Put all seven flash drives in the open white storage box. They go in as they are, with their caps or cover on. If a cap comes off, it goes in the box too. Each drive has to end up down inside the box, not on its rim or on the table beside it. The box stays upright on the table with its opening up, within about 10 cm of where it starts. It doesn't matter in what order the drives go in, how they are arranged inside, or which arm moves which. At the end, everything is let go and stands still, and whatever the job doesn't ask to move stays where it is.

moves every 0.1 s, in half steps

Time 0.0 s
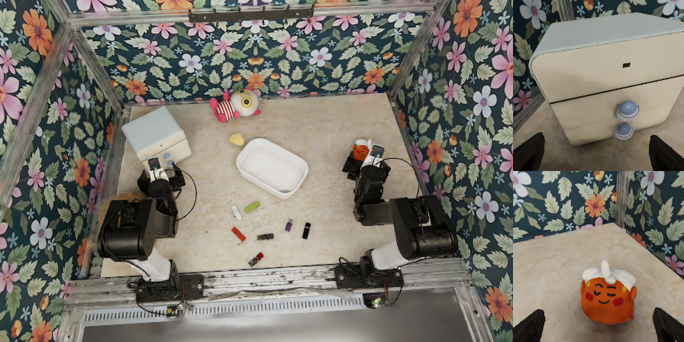C561 R596719386526526593596505471092 L418722378465523591594508534092

R492502491493500502465
R482504481486500504465
R466506460474500507480
R451508446464502510500
R464514453465504508500
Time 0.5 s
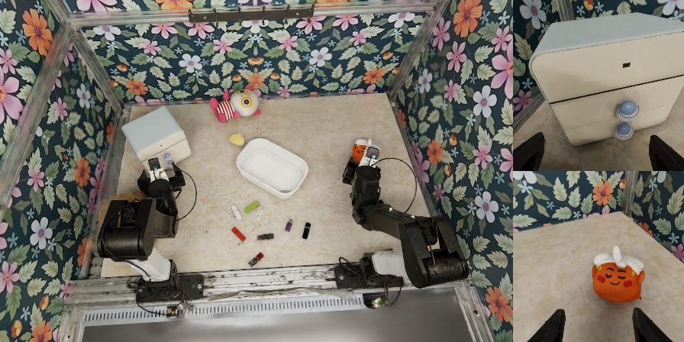C561 R589718381522535591597506475057 L418722378465523591594508534092

R467524448461508507500
R468536438454510506500
R465530438459508506500
R463520434461508507500
R467520430459510506500
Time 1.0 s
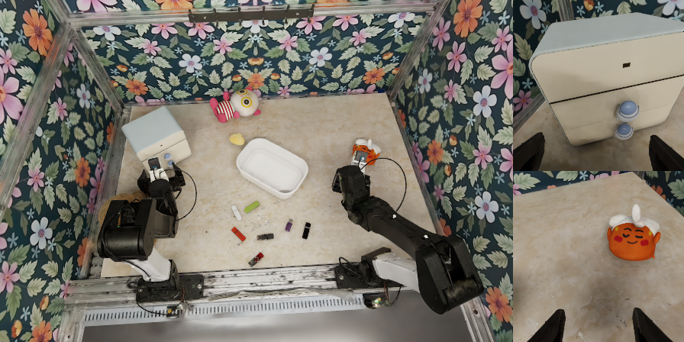C561 R578723371518557580597505475057 L418722378465523591594508534092

R470516435463510504500
R470512432463512504500
R468512428462512506500
R470508435466512504500
R470512432463512504500
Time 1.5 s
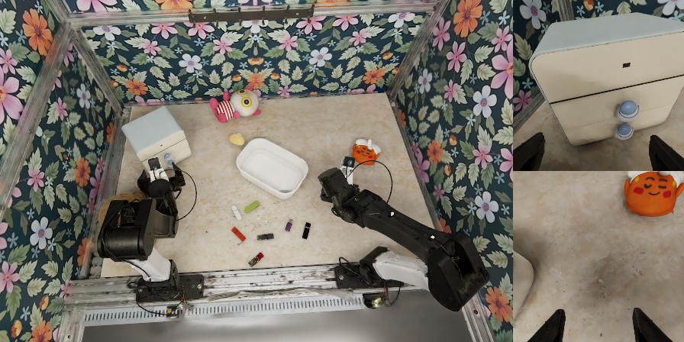C561 R568724361514573567597505475057 L418722378465523591594508534092

R468516428459510503500
R469514434463508504500
R463512432462508506500
R459512426461508507500
R461510433464508507500
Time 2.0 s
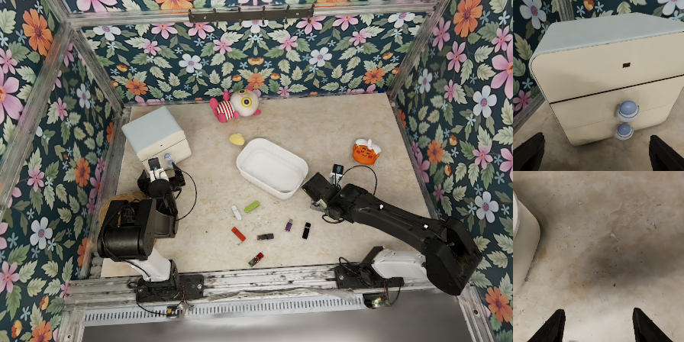C561 R559727349512586550596502473057 L418722378465523591594508534092

R458510431461508507500
R456510427459506506500
R459508433462506506500
R459508433462504506500
R465508438465506505500
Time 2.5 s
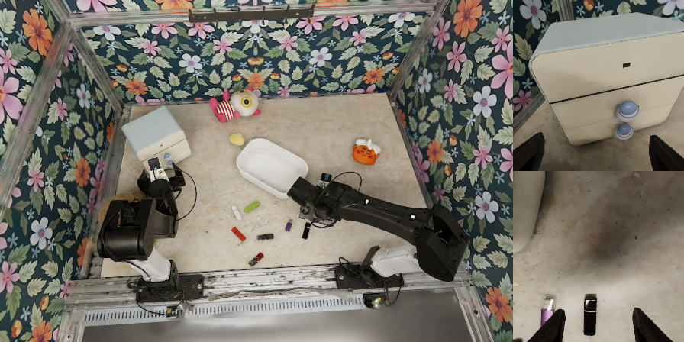C561 R549729337507596528596502472057 L418722378465523591594508534092

R467508442466504504500
R475504452472504503500
R482508462475504503500
R488512470476504501500
R490514474477502500500
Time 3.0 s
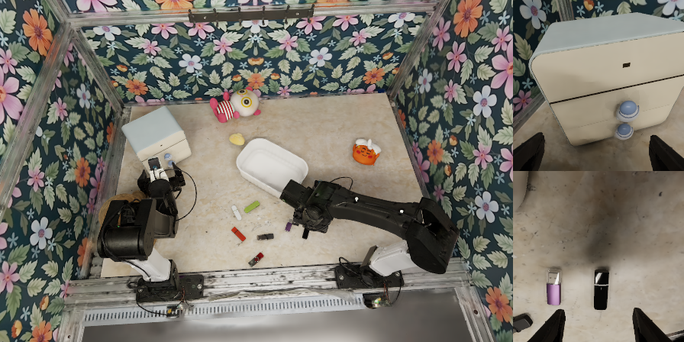C561 R543732331503599513596501471057 L418722378465523591594508534092

R492512478480502502500
R491508482483500502500
R493506487486500502500
R496510489484500500500
R498510493484500500500
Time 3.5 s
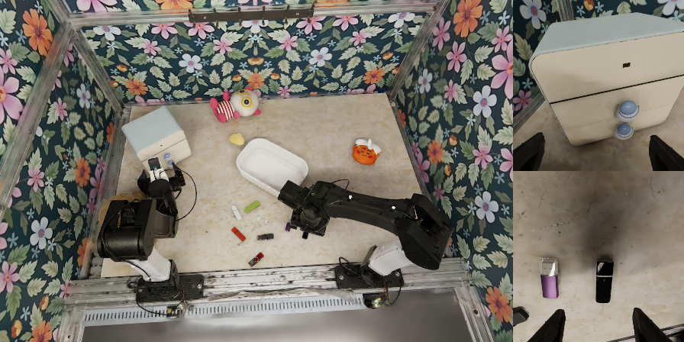C561 R542735328501600504596500471057 L418722378465523591594508534092

R499506494489500501500
R501502496493500499500
R503498497
R505498497
R505498497
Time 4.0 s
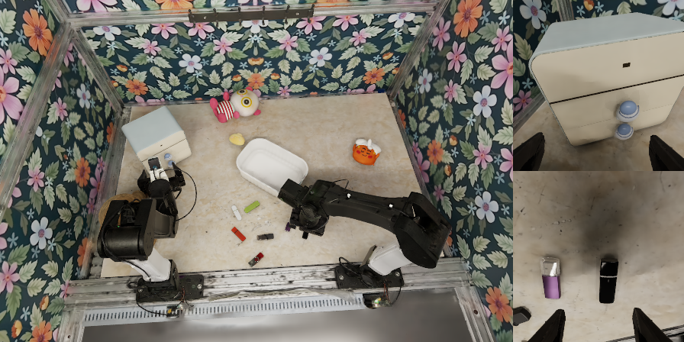C561 R541736327499600501596501471057 L418722378465523591594508534092

R507498498
R507498498
R506498499
R503498500
hold
hold
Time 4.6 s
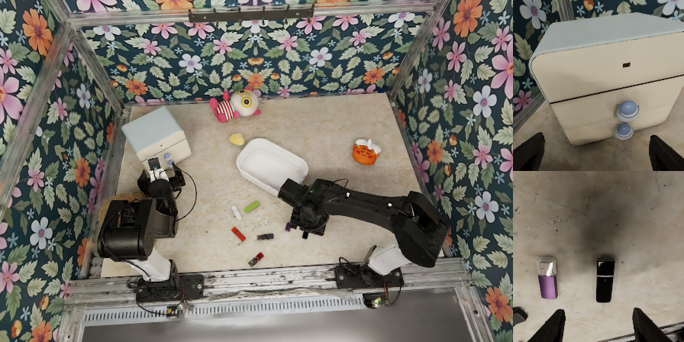C561 R541736327501600500596499471057 L418722378465523591594508534092

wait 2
R500506500
R502512501
R502512501
R503516500500502500500
R504522498
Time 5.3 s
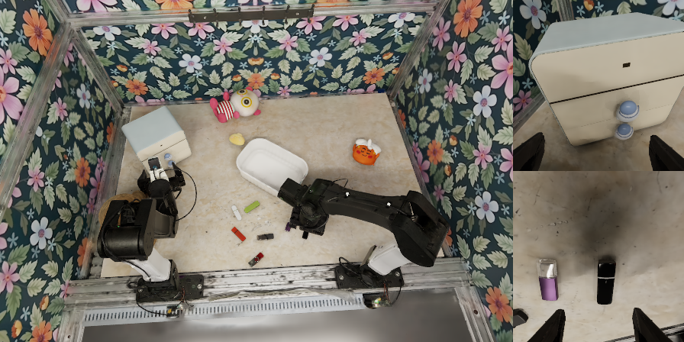C561 R541736328501600500596499471057 L418722378465523591594508534092

R505522497
R508524496500504500500
R507524498
R507522498
R504522498500506500500
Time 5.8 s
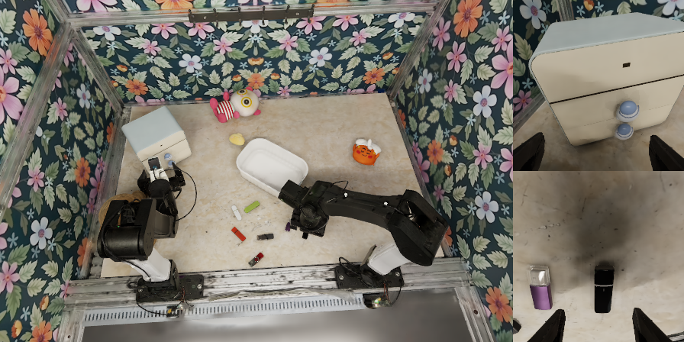C561 R542739328501600500595499470057 L418722378465523591594508534092

R504524498500506500500
R505524497500506500500
R507524498500506500500
R507524498500508500500
R506522499500506500500
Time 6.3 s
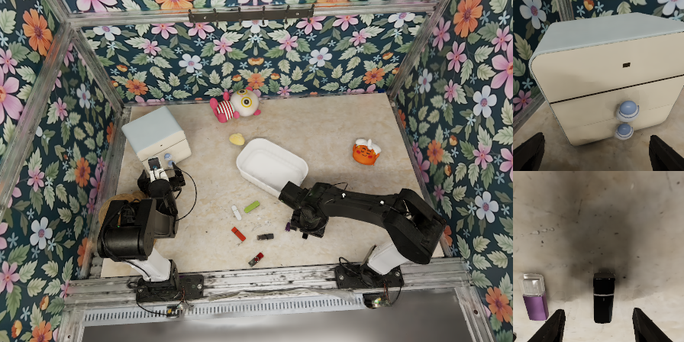C561 R542742328501600500595499469057 L418722378465523591594508534092

R505524497
R505524497
R505522497
R505520497
R505520497
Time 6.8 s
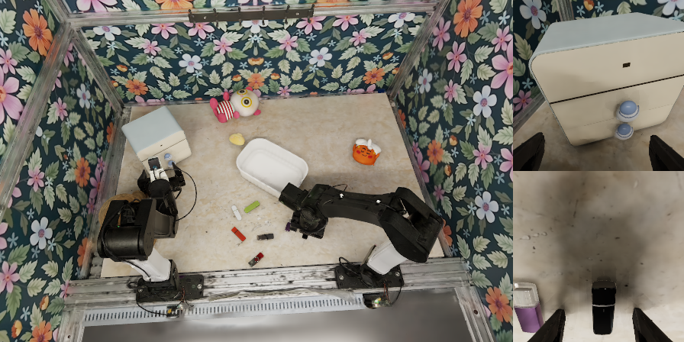C561 R542744328501600500595499468057 L418722378465523591594508534092

R505522497
R507522495
R505522497
R500500500500500500500
hold
R500498500
hold
R503500500500500500460
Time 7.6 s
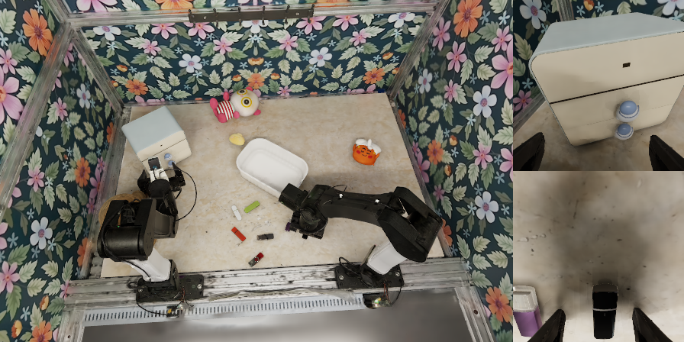C561 R542745328500600500595499468048 L418722378465523591594508534092

R507500498500500500460
R507500498500500500462
R505500497500500500483
R505500497500500500485
R505500497500500500485
R505486497500500500485
R505470497
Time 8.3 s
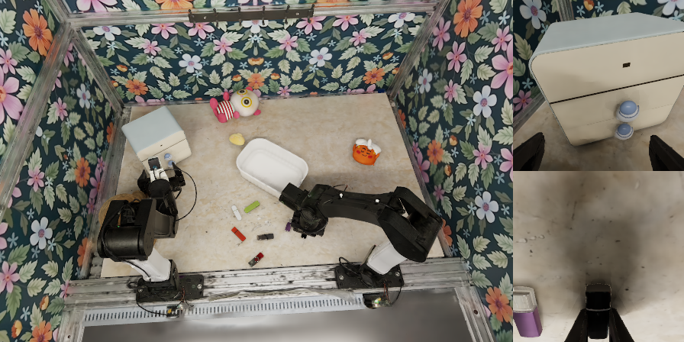C561 R543745328501600499595499468016 L418722378465523591594508534092

R502432501503502500490
R495400509504504501490
R487380528507506501490
R490378538505510497490
R493412551502510491490
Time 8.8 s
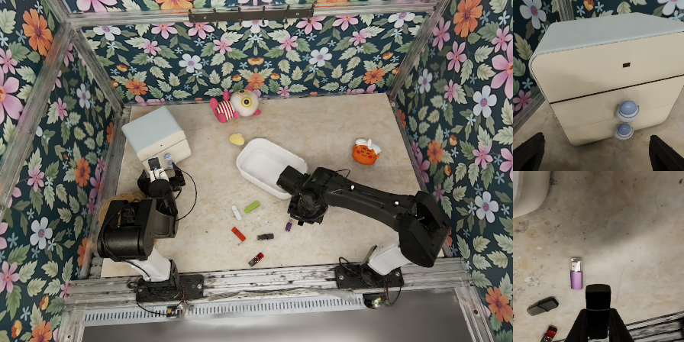C561 R537724334496600503594505466016 L418722378465523591594508534092

R495448560502510488490
R494480562500508484490
R487488567501506486490
R478482575505506491490
R476482578506506492490
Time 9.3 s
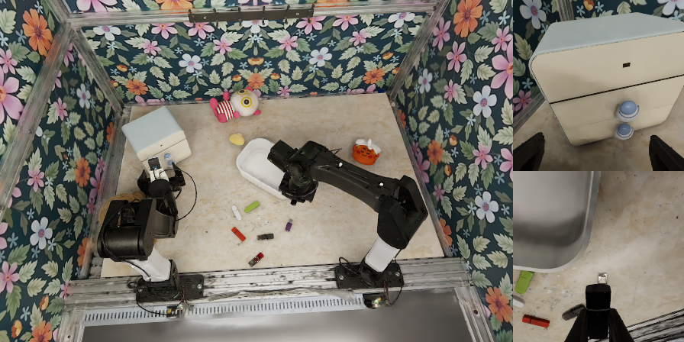C561 R532718348500600504592501460016 L418722378465523591594508534092

R477486579506506492490
R476490578505504491490
R476494578505504491490
R479520571505504491490
R485546560506506489490
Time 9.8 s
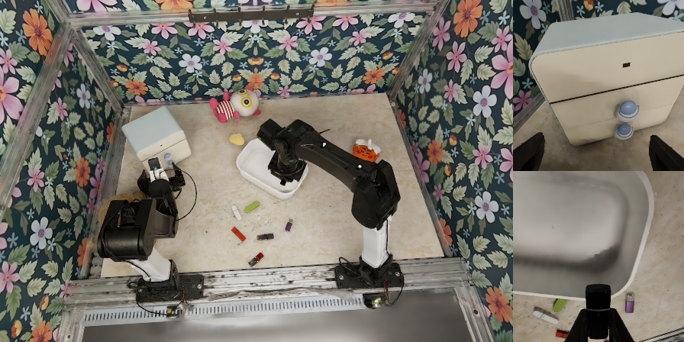C561 R525717364502600506590501457016 L418722378465523591594508534092

R490560548505506491490
R487568548508508493490
R483568550512508497490
R482558547514508498490
R487558538512510497490
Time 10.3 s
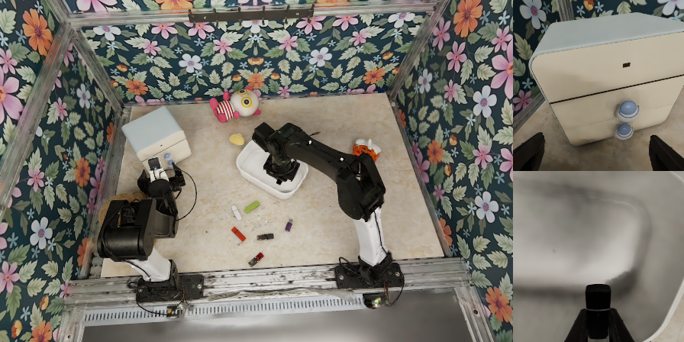C561 R522729370505600507589499455017 L418722378465523591594508534092

R495556529511510496490
R500554523509510495490
R499548520509510495490
R499534517508508496490
R502532514508508496490
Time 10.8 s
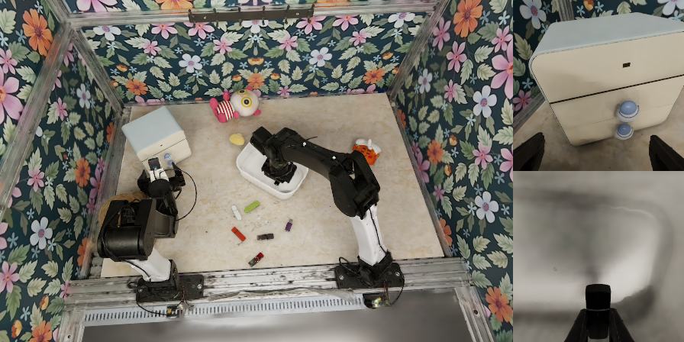C561 R521736373506599509587499452017 L418722378465523591594508534092

R502530510507506495490
R505534507507508495490
R505536507505508494490
R505534504505506494490
R503530505505506494490
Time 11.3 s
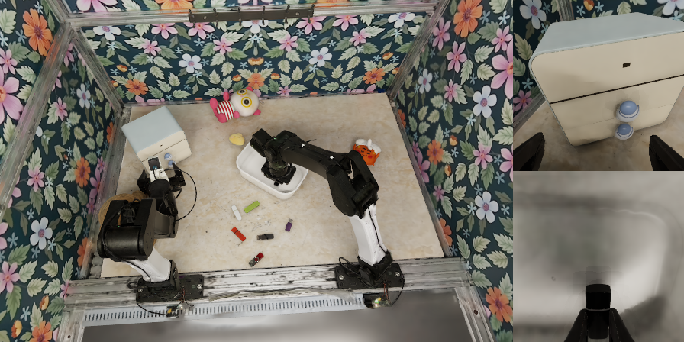C561 R521739374506599510586500449017 L418722378465523591594508534092

R505526504505506494490
R505522504505506494490
R506522502504504495490
R506520502504504495490
R506518502502504494490
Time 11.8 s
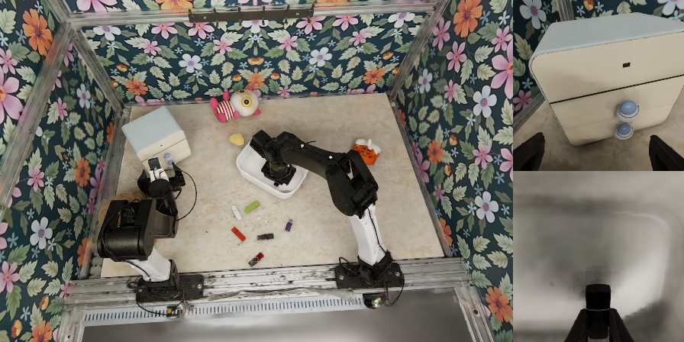C561 R522740374507599511586500448017 L418722378465523591594508534092

R504516501502502494490
R504516501502502494490
R503512503
R503508503
R503504500
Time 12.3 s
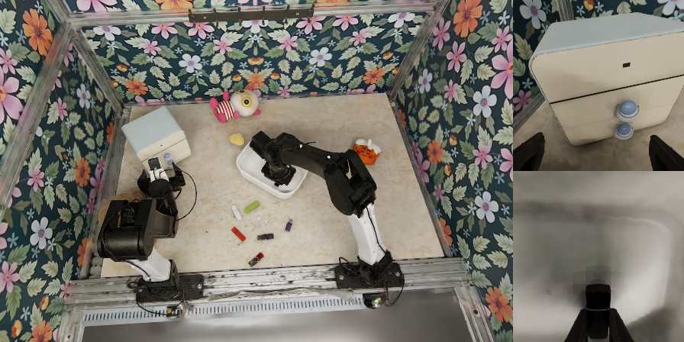C561 R522742375509599512585499447017 L418722378465523591594508534092

hold
hold
hold
hold
hold
R498500499500500500533
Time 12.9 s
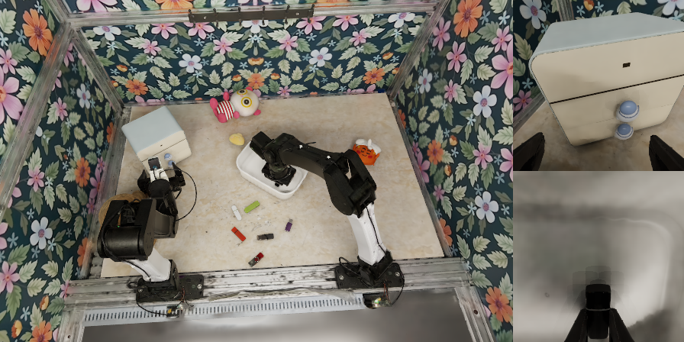C561 R522742375509599513585499447019 L418722378465523591594508534092

R498500499500500500533
R498500499500500500526
hold
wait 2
R500484500
R500466500
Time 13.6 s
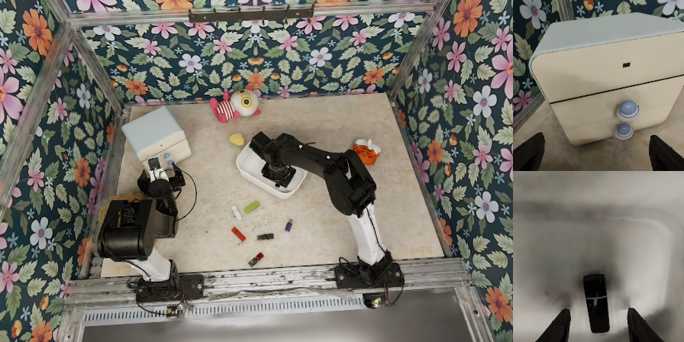C561 R523742374510599512585498447048 L418722378465523591594508534092

R500428500503498500500
R496388502506498499500
R502372476511496499500
R509366443512494497500
R522398412514494496500
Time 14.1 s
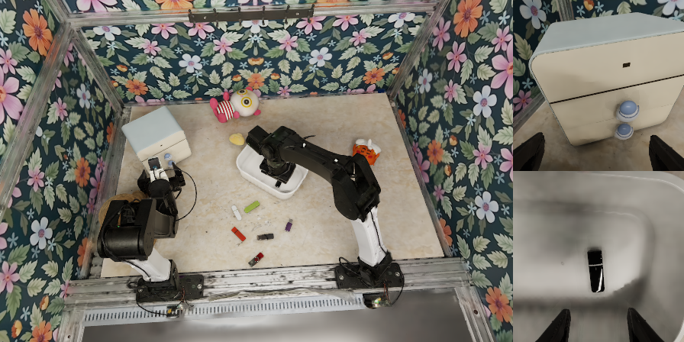C561 R521729372511598515586499449048 L418722378465523591594508534092

R525434405512494494500
R530468406511496493500
R522482444508500496500
R516486448512502502500
R513486446515502504500
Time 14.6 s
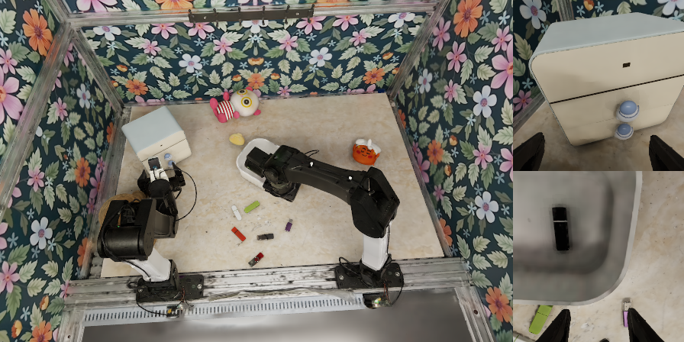C561 R525724355515597519588495454048 L418722378465523591594508534092

R514488429516500503500
R503482448513500506500
R503496458515502507500
R507508462516502505500
R511516458515502504500
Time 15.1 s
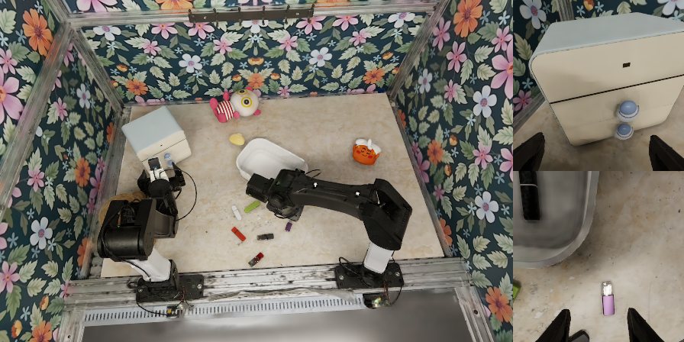C561 R528728340518595525590494456048 L418722378465523591594508534092

R500508464513500506500
R495506481514502508500
R496506492514502508500
R499506494512502507500
R497502497511500506500
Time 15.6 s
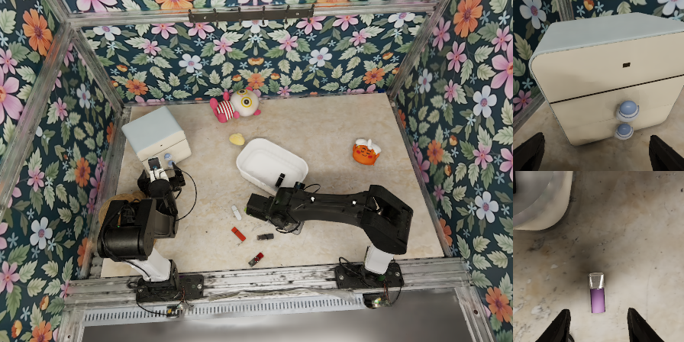C561 R529734334519594529590495458048 L418722378465523591594508534092

R494498498509500508500
R494496501509500508500
R497494500508502506500
R497496503508500506500
R497498503506500505500
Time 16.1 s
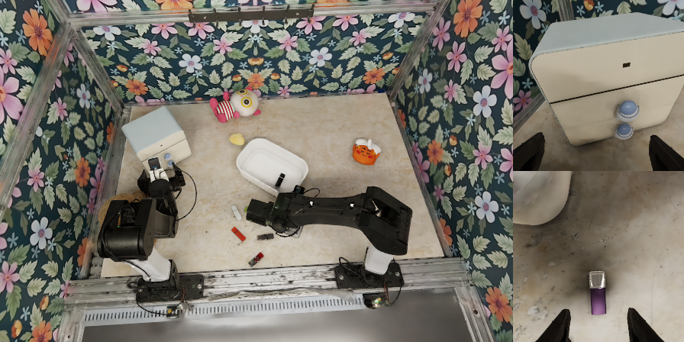C561 R529736333518593531591497458048 L418722378465523591594508534092

R499500502507500503500
R497494503506500505500
R496492505505500504500
R498490506
R501488506
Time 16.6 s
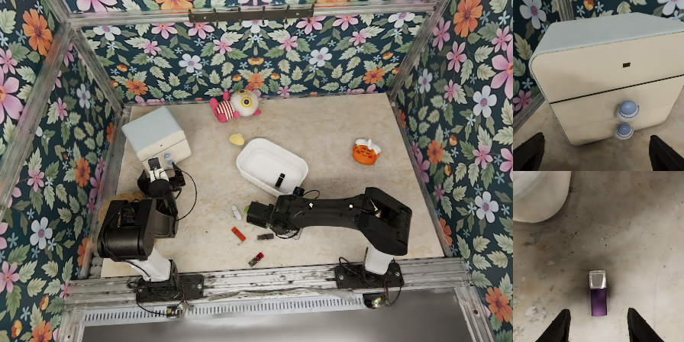C561 R528737332517593532591498458048 L418722378465523591594508534092

R501488506
R501488506
R501490506
R499490504
R500490503
R500494503
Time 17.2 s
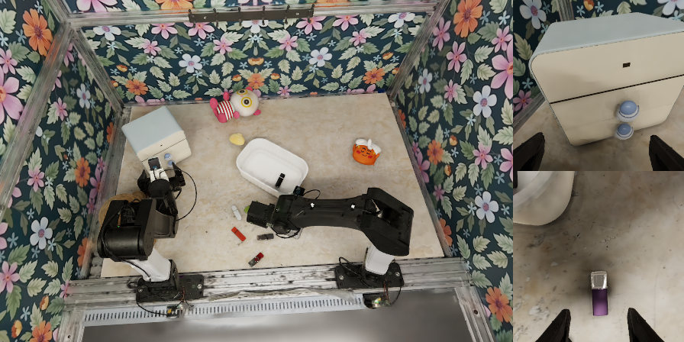C561 R528736333516593534591499458048 L418722378465523591594508534092

hold
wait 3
R500512500
R502522501500496500500
R502532501
R502536501498494499500
